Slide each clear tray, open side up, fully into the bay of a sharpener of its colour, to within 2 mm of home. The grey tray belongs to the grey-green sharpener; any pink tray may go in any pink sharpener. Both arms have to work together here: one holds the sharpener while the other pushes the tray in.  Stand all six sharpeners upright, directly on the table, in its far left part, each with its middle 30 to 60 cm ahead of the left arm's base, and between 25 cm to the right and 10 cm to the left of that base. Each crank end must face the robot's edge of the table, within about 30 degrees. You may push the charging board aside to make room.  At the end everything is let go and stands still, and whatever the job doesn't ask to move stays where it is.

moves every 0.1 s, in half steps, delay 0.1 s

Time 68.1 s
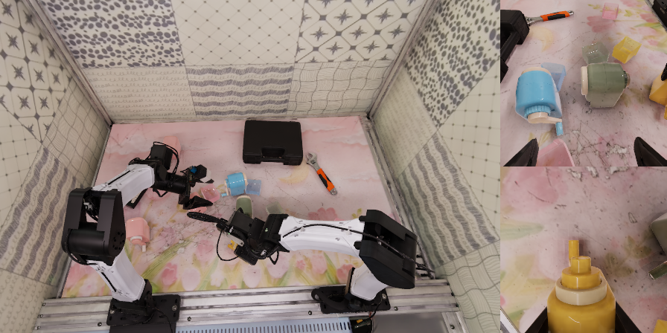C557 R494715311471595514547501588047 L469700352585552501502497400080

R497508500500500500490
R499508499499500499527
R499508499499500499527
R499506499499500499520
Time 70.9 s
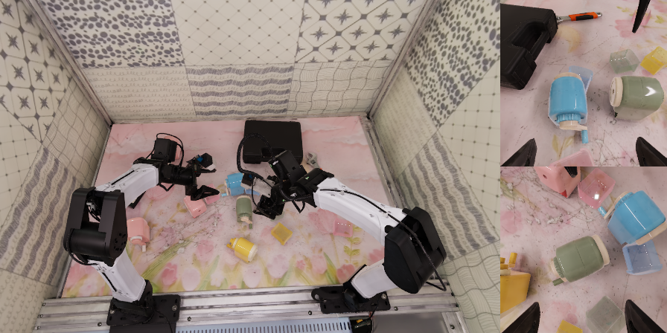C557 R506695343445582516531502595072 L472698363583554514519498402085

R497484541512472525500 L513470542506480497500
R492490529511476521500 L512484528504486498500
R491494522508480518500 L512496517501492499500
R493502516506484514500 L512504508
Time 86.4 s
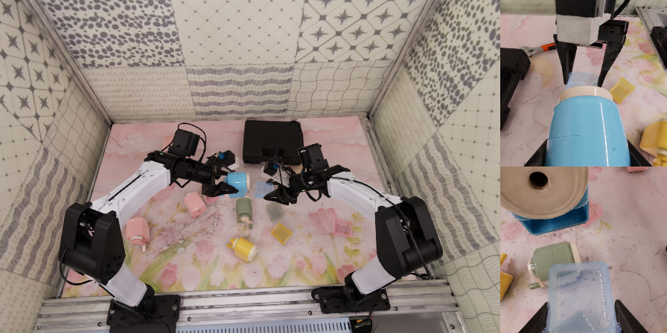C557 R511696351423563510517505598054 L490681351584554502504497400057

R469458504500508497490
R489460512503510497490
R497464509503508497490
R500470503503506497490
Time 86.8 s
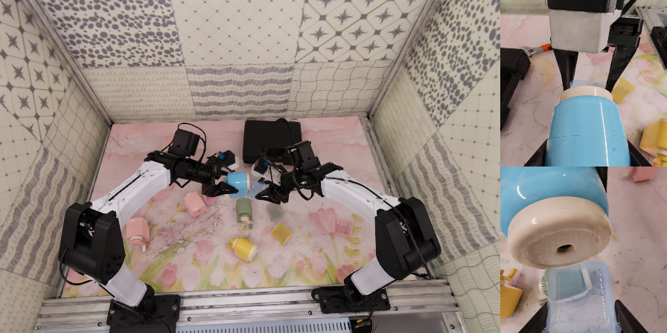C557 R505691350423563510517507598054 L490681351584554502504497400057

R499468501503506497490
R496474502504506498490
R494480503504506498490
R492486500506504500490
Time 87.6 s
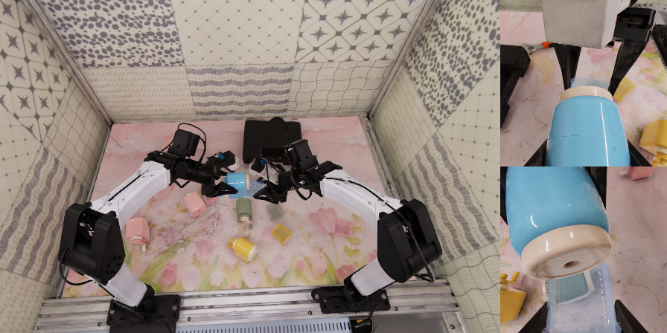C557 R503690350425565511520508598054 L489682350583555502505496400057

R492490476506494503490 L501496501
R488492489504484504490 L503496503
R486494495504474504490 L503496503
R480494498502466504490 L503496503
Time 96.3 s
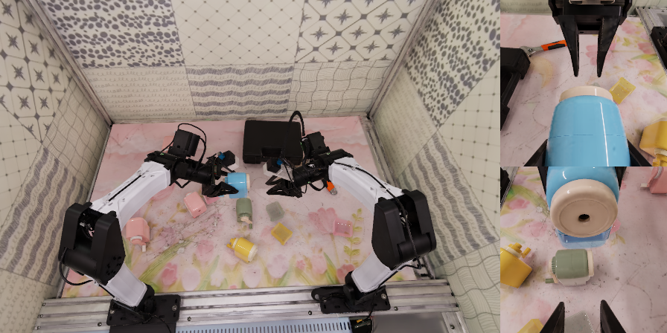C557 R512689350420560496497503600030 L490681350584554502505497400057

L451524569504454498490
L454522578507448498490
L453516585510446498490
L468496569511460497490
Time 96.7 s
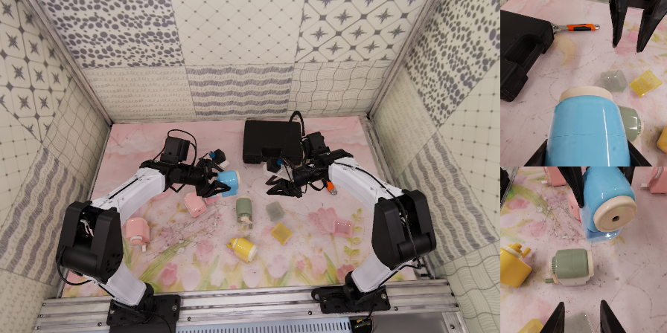C557 R512689350420560496497503600030 L481691358581557518527491404057

L467496570513460498490
L464506573510456498490
L468510560508462500490
L461516568508458500490
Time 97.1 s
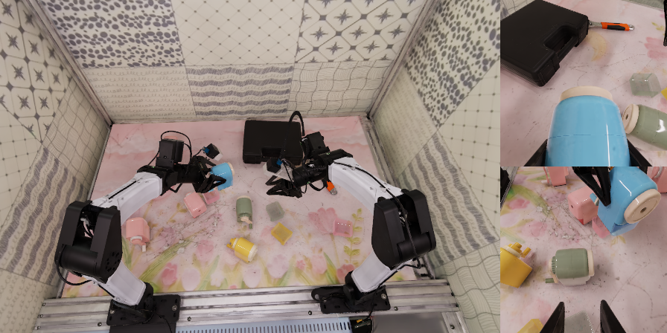C557 R512689350420560496497503600030 L476693366576556532543493410057

L456520579508452500490
L465516566507462501490
L458520571507456501490
L454518575508452500490
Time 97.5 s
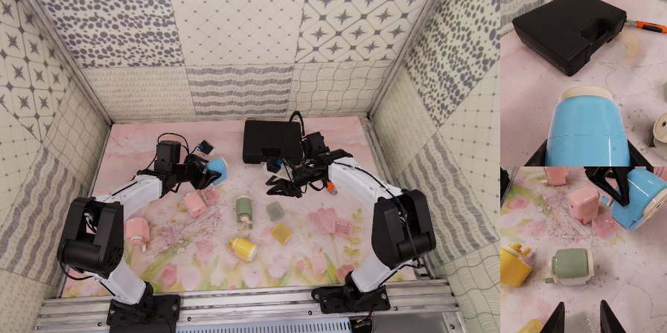C557 R512689350420560496497503600030 L470698374567557547562493421057

L462512563508462500490
L455512571510456501490
L453508579513452501490
L461500571514460500490
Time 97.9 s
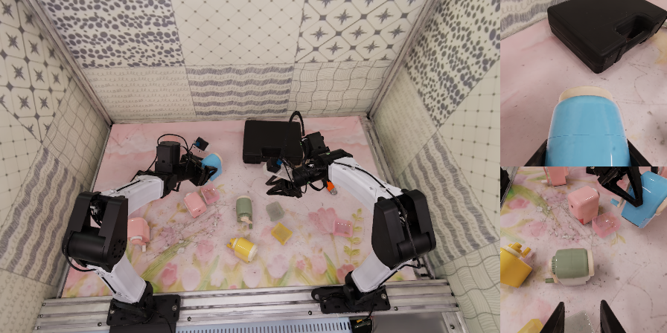C557 R512689350420560496497503600030 L465702380558558557573493432057

L456502576514456500490
L449498584514452500490
L457490575516460501490
L453492582516454501490
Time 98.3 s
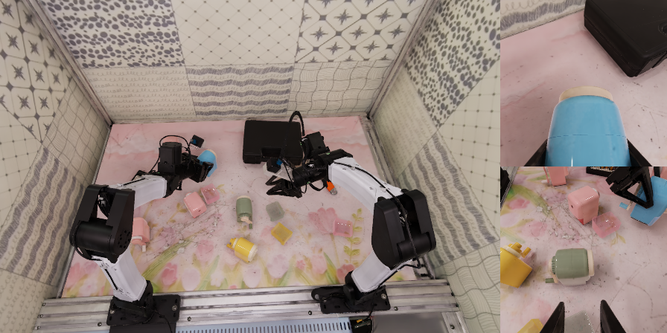C557 R512689350420560496497503600030 L459708388544560567586495449057

L447492588518450501490
L457486578518458501490
L454492575517456499490
L451492575517454499490
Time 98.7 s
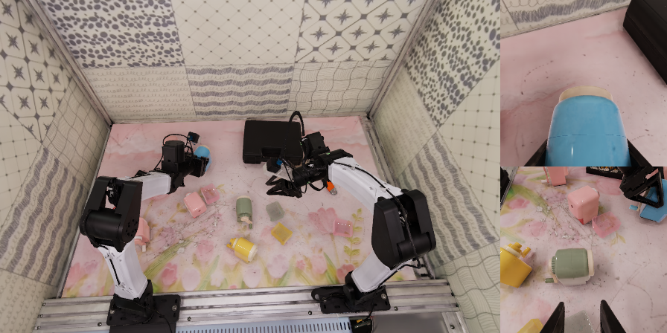C557 R512689350420560496497503600030 L453713396530560574594496465057

L450494582518452501490
L450500579517452502490
L454500569517456502490
L458510556511460502490
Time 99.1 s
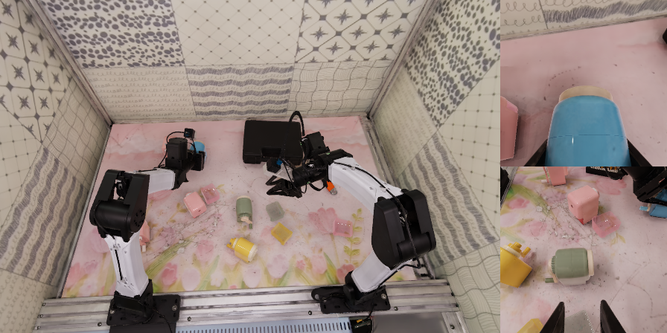C557 R512689350420560496497503600030 L447716405515558580599498483057

L467528532507470504490
L475544512502478504490
L480552498499486504490
L484560491495488506490
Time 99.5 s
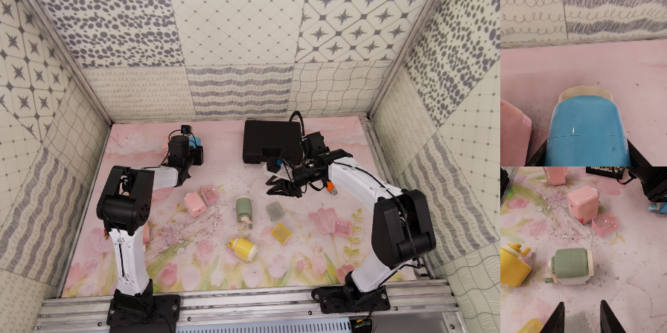C557 R512689350420560496497503600030 L444716411507554584600497493057

L493540490496492504490
L500518492499494504490
L498520490496494504521
L495520490496494504521
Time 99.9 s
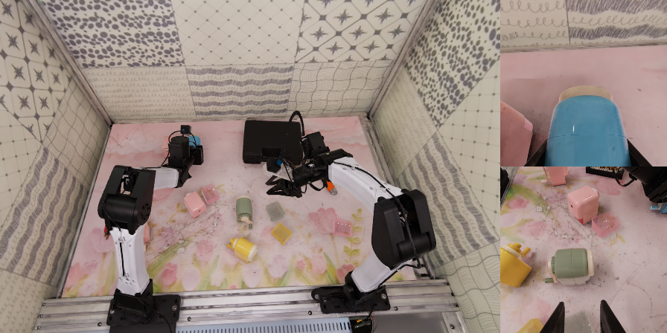C557 R512689350420560496497503600030 L444716412506551586600497495058

L494520492496492504516
L496516493496494504500
L494514495497494503500
L496514496499494504500
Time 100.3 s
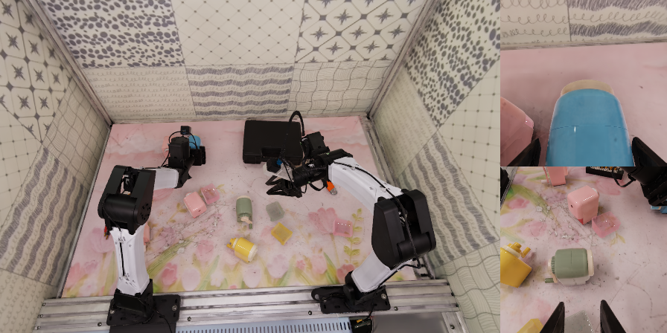C557 R512689350420560496497503600030 L444717411505552585600498495076

L498514496499494504500
L500510497
L496514496496498502500
L489516495494498500500
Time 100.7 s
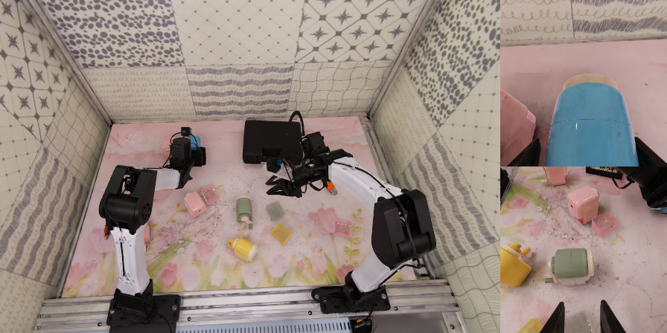C557 R512689350420560496497503600030 L443718410502553585600499498076

L489484500497498500500
L492452506500498500500
L495448509
L497410509506504500500
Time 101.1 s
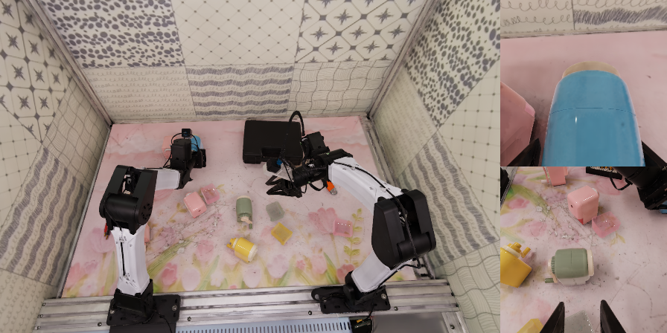C557 R512689350420560496497503600030 L443720409502556583600500498076

L502376507510508498500
L504362507513510498500
L515374484511524497500
L524404454507538498500
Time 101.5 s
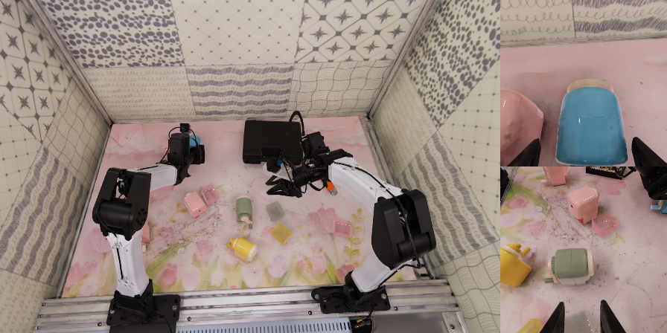C557 R512689350420560496497503600030 L443710409503556583600500497076

L521438448500536500500
L525456438500542500500
L532460437503548500500
L537464422504556498500
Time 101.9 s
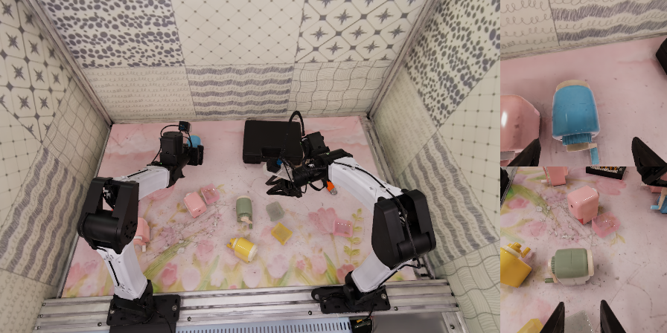C557 R512689350420560496497503600030 L446704401516557581598499481076

L541456421507560498500
L544452424508562497500
L547454421510564495500
L547460418510564495500
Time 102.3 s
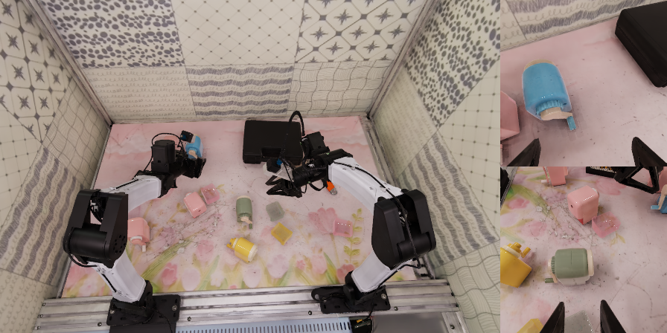C557 R512689350420560496497503600030 L451703389536558573591497458076

L547464412510564495500
L547466412508564497500
L547464409510564495500
L545464408508564494500
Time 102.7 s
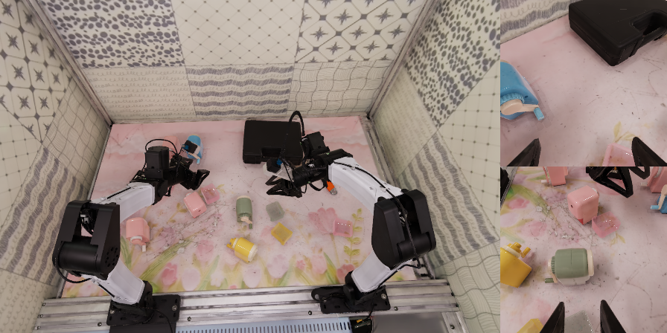C557 R512689350420560496497503600030 L457702377555557561576496435076

L544468404508564494500
L547466404508566494500
L549464401508566494500
R501506487500508497505 L552462401510566493500
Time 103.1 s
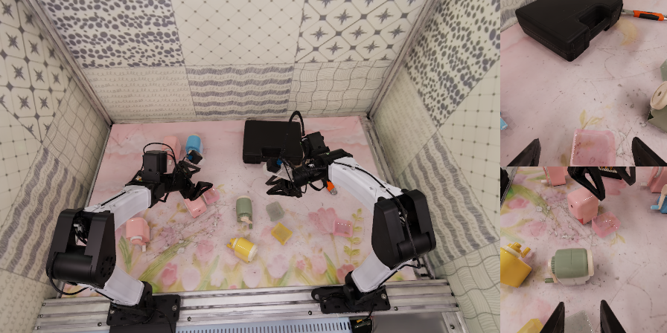C557 R512689350420560496497503600030 L462700365570556544556496417076

R505512474501518496505 L554456402511568491500
R516516457501532493510 L552456401510568490500
R523508450503540491507 L549456401508566488500
R523500455505546494511 L544462401505564489500
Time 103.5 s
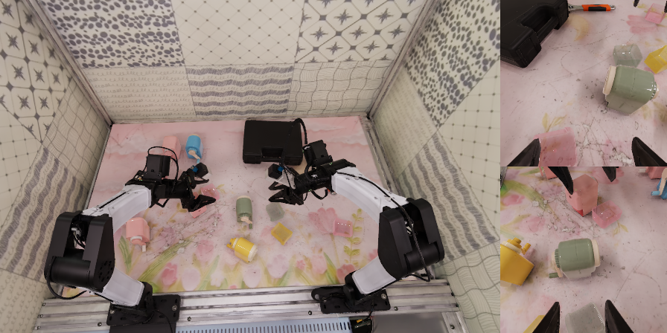C557 R514693346422562500504505600038 L468700354578556526534496406076

R526502461505552494508 L541468398502564489500
R529510461501554493512 L541468398502562489500
R530510462501556493508 L539472397501562487500
R533514462498556493511 L538474396498560487500
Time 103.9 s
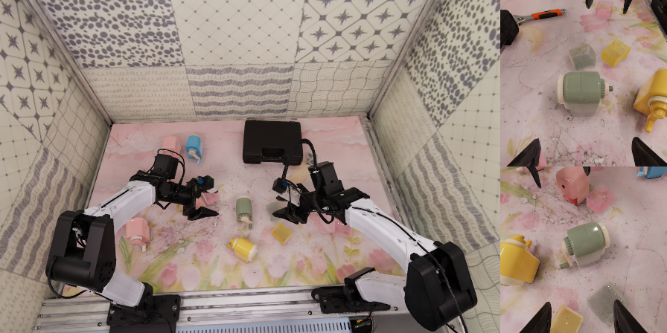C557 R519694335427566519528503596055 L474698341583556501502499400076

R538522459495558490508 L536474397495560487500
R540522461494558492511 L534470400495556487500
R540522466494556492507 L530470407495552487500
R535520481496544493500 L520470429494538486500
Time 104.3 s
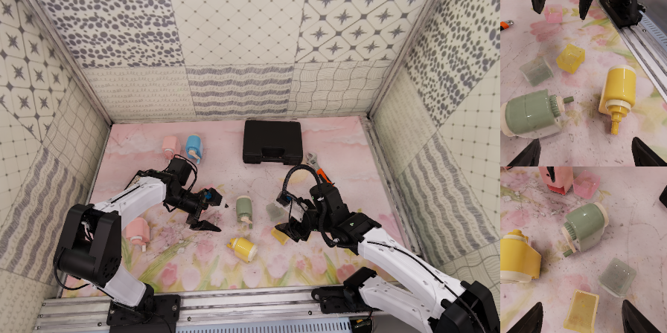C557 R523695327436569535549501587069 L480699327579556477473499404076

R533522485496540493506 L515470440493532487500
R532522486496536493506 L514472447494526489500
R529520481497532494500 L514470450493524490500
R524516489498526496500 L512472461493518490500
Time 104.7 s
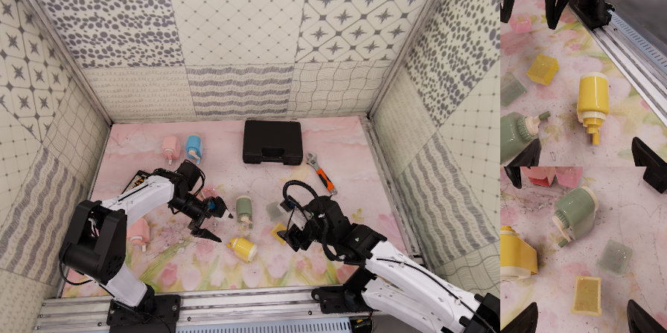C557 R526696323444571543562502578076 L482699319575556465458500409076

R517518499500518497500 L509480476491510492500
R510522507500512497500 L507486484493504493500
R506522508501508499500 L508490486491502495500
R502518510 L510494487491500495500
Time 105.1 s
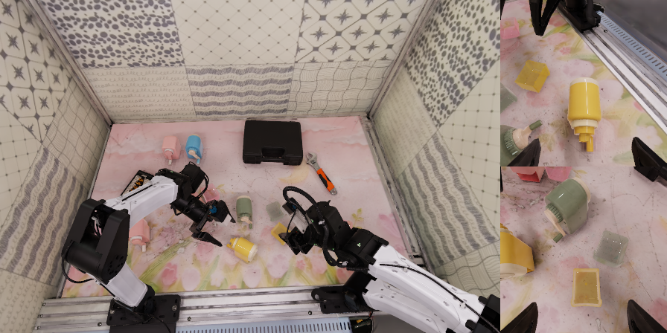C557 R528698322448573546568502574076 L483699317573556461453500412076

R496514513506504503500 L508500488491498495500
R495512514507502504500 L508504488490498496500
R495508511507502504500 L505500489490498496500
R496502510507502504500 L505494489490498496500
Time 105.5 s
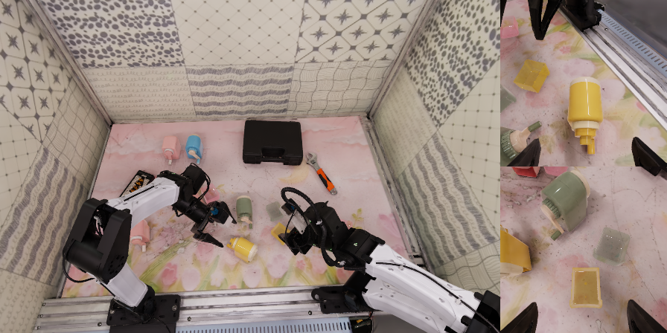C557 R527701323449573545568502573076 L484701317573556461453500412076

R497500509507502504500 L502488489490498496500
R499498507507502504500 L502486489490500496500
R499498507506502503500 L502486486491500495500
R500500506506502503500 L502486486491500495500
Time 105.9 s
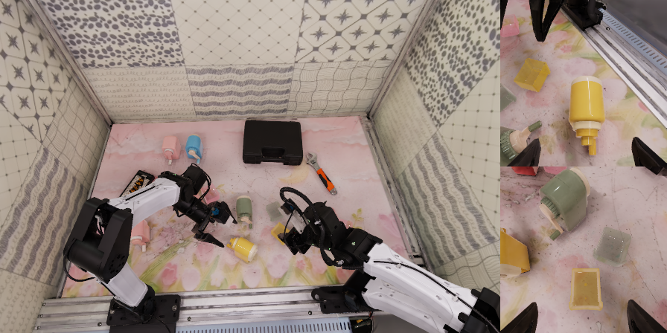C557 R527701323449574545568502573076 L484701317573556461453500412076

R500498506506502503500 L501486487491500495500
R499498504 L501486487491500495500
R499496504 L501488490493500496500
R500496503 L501490493
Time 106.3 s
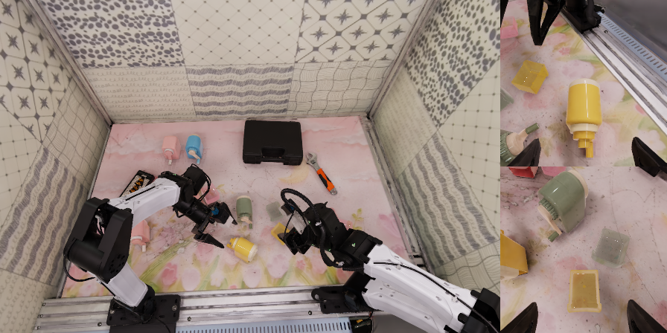C557 R527702324449572547568501573076 L484701316574555460453498412076

L501494499
hold
hold
hold
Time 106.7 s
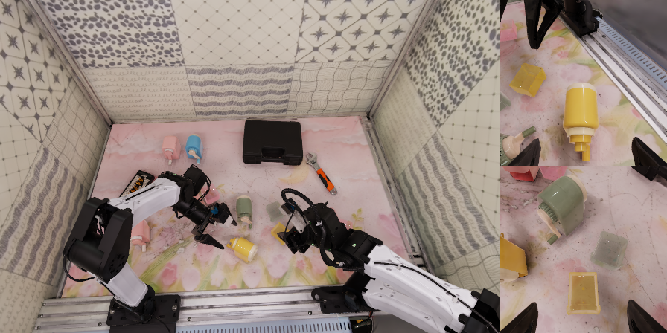C557 R527701324449571548569501573076 L484700315574553459454496412076

hold
R499532499 L515520495
R499562499 L532540489
R500558500 L531540491
R495556506 L535546498
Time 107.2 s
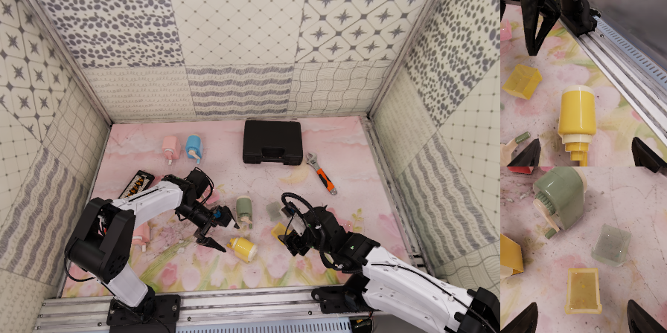C557 R528707323450573547569501573076 L487703313573553457452496412076

R488552513504502507500 L538554506
R486538512506502508500 L531550505
R486530515506502508500 L531548505501498499495
R482522519510502510500 L531542510504496498495
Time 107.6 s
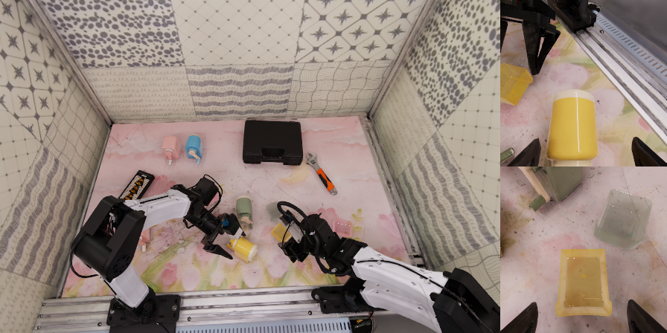C557 R529719322452576545569501572076 L491709310573553457452495413075

R484526517509502508500 L530542506
R488526513507502507500 L526540502
R486506515507502510500 L519530509
R485492516507500510500 L512522511
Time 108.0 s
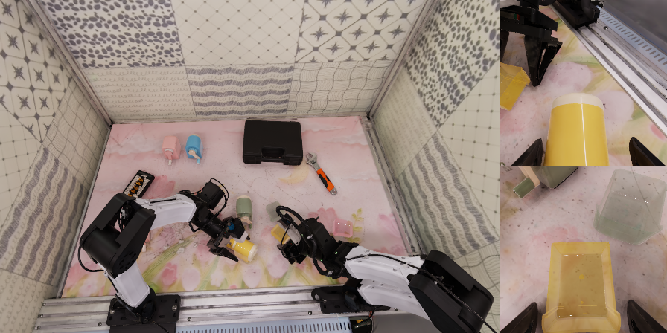C557 R529726322453576545569501572076 L494714309573553457452495413072

R486490512506500508500 L506516511
R492494506 L503514508
R494498500 L503514506
L503514506
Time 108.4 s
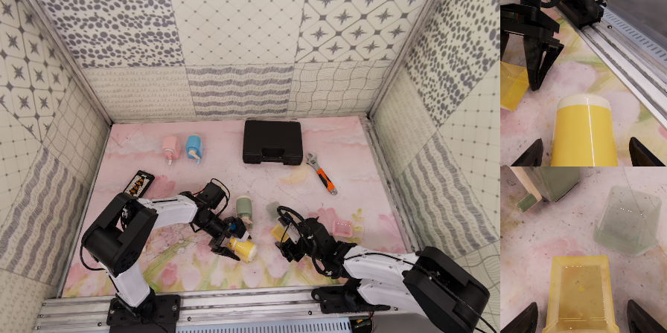C557 R527724324450572548570500572076 L495715310574553458452497412072

R496502499499498501484 L502514504501500501489
R497502500499500501484 L502512504501500501489
R499502499500500500491 L500508503501500501495
hold
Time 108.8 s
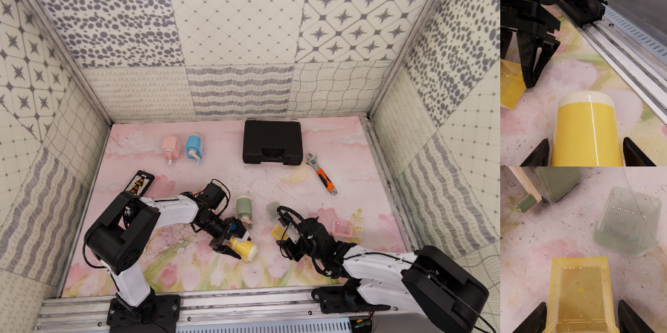C557 R527725325450572548570500572061 L496716311574553458453497412061

hold
hold
R500500500500500500467 L499502499501500501468
R500500500500500500467 L499502499501500501468
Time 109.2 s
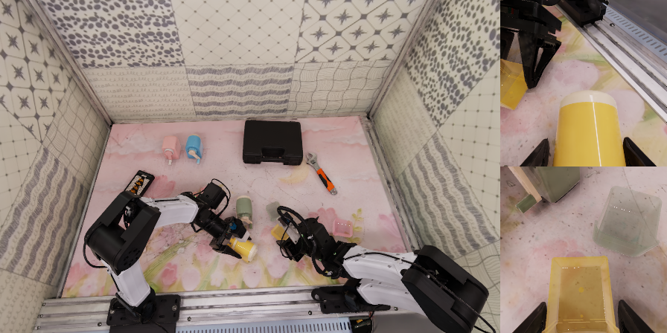C557 R527725324450572548570501572060 L496716311574553459453497412061

R500500500500500500482 L499502501501500501482
R500500500500500500482 L499502501501500501483
R500500500500500500482 L499502501501500501483
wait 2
R497490503 L499492501
R496480504501500501490 L499482501503500500490
R495458506 L502458504
R493438507 L503436506504500498490
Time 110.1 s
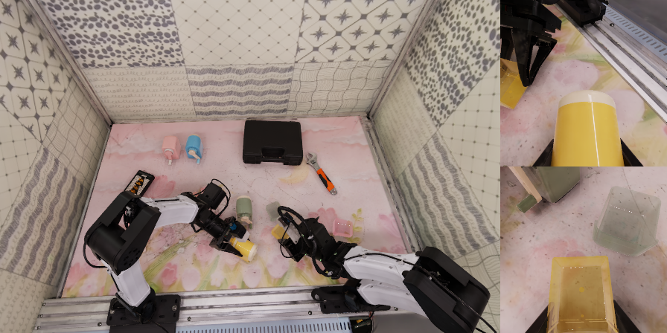C557 R527724324449571549570501572046 L496716311574553459453497412047

R489418523503490503490 L504400507
R491412533501480501490 L506370505504500493490
R490438543499470499490 L500366514501496493490
R481460543499460499490 L493374519497490494490
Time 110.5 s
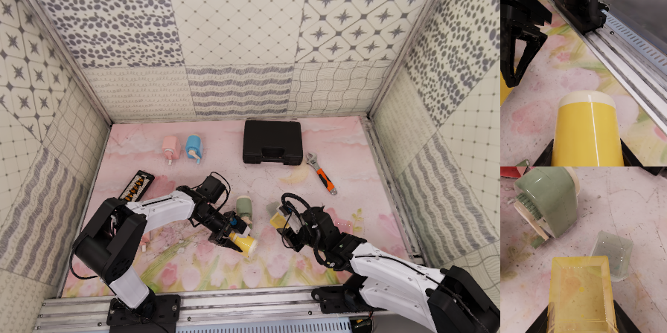C557 R525710330445567551569501573046 L496705313574555461453500412047

R471478539499452499490 L487388523494486497490
R469478536500448503490 L483410544494478497490
R466464539504448507490 L484424567497470494490
R464460541505450510490 L485436580498468493490
